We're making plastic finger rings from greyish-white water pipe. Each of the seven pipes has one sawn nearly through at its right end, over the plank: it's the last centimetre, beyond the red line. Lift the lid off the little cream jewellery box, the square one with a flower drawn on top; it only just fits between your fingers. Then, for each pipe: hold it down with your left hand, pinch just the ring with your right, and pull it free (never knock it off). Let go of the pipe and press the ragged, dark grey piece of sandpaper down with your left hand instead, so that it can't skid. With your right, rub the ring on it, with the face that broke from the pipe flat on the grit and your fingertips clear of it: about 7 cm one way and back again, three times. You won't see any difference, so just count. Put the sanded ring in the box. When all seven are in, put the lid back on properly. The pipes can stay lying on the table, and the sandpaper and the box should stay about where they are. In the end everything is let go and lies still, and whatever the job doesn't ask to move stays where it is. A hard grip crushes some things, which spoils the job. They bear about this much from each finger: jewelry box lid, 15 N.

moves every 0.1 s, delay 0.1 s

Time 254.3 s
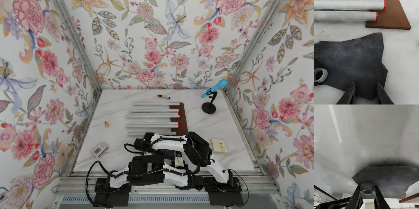C550 R515717327536593506495496600020 L533716324495554584600500507034

R513504524497512501490 L496512499495499502500
R518504532501511499490 L496512499495499502500
R524504539502513498490 L496512499495499502500
R528504544503513497490 L496512499495499502500
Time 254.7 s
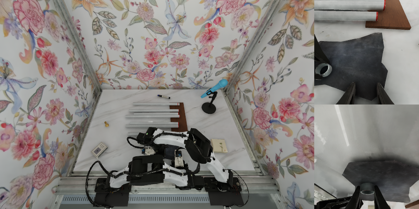C550 R517717331533594496506503600020 L533716324495554584600500507034

R531504543504513496490 L496512499495499502500
R533504542504512495490 L496512499495499502500
R526497530504507495490 L496502500495499502500
R519490520504503495490 L496492501495499502500
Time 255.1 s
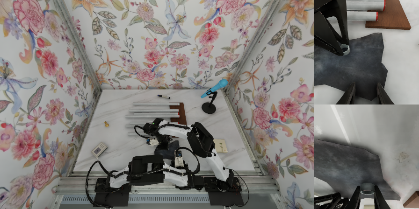C550 R523717341531595491521503598020 L533716324495554584600500506034

R523480514503497499490 L497482501495499501500
R530471511501493503490 L497473501495499501500
R537464508501490508490 L495469498496502501500
R537457510503489513490 L492465496498505501500
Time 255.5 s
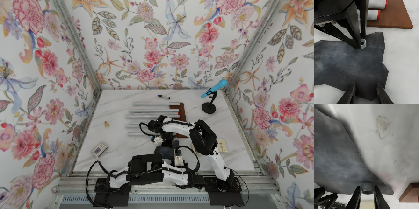C550 R532716344534593490520503598020 L533716324493557582600500508034

R532458509505487515490 L493463493500507500500
R530465504504486516490 L490465492501509500500
R531471501503485515490 L491469489501511500500
R533474499502485515490 L491472488501512500500
